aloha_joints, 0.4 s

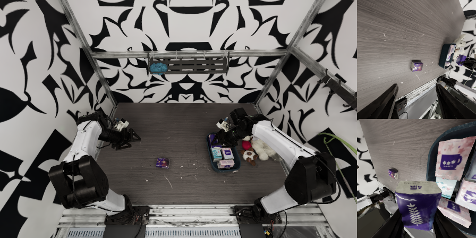R joints 15 94 75 -61 -34 14, 295 -135 153, 1 57 -82, 6 -82 -57, 41. L joints 19 93 79 -79 39 10, 295 294 178, 17 -61 -78, 12 -77 63, 70. Camera -54 65 801, 63 0 -78, 0 -100 0
[0.325, 1.617, 1.372, -1.373, 0.679, 0.179, 0.80, 0.255, 1.637, 1.311, -1.065, -0.586, 0.245, 0.47]

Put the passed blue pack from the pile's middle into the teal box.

[0.422, 1.556, 1.384, -1.419, 0.424, 0.238, 0.82, 0.248, 1.640, 1.352, -1.206, -0.333, 0.189, 0.35]
